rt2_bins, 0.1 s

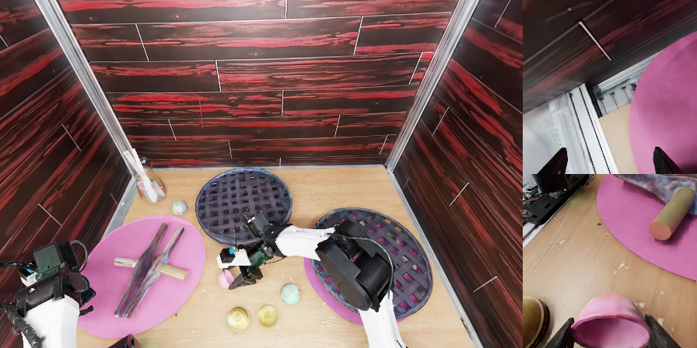R 224 93 51, -36 76 -54, 92 39 -6, 58. L 98 481 160, 0 65 -76, 87 -37 -31, 70. Camera -75 -27 796, 70 3 -71, 2 -100 -3

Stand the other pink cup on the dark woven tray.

0 128 128 127 128 128 128 102 128 128 128 128 128 128 65
